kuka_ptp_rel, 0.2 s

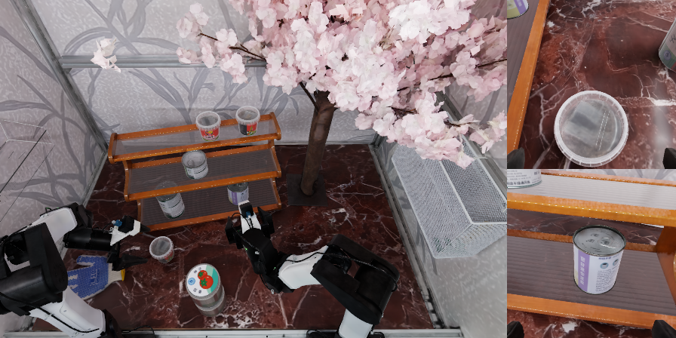R joints 52 99 33 48 34 6, 334 -32 117, 93 28 -25, 30 -95 6, 92. L joints 24 97 55 -68 54 115, 252 266 96, 13 -83 -55, -99 -16 0, 93. Camera -112 -58 887, 63 0 -77, -1 -100 0

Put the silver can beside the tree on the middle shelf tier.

R: PTP_REL {A1 -0.31, A2 4.11, A3 1.97, A4 1.88, A5 1.26, A6 0.29}
R: GRIP(93.4)
L: GRIP(93.1)
